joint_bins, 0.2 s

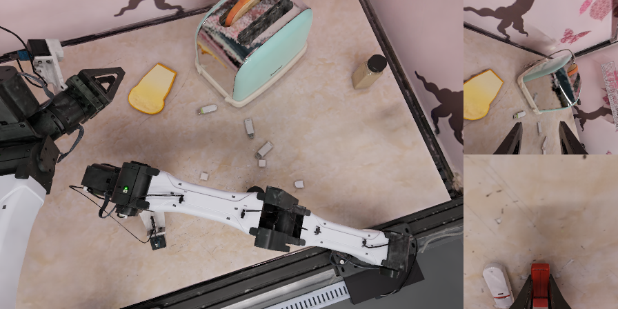R joints 59 160 155 -80 -2 -117, 272 162 14, 1 10 -99, 7 99 10, 16. L joints -7 104 79 -7 41 -37, 483 134 231, 56 -72 -40, -20 -59 78, 37. Camera 164 7 750, 21 -8 -97, -30 -95 1

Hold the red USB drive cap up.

128 127 126 129 128 128 0 128 128 128 128 128 128 107
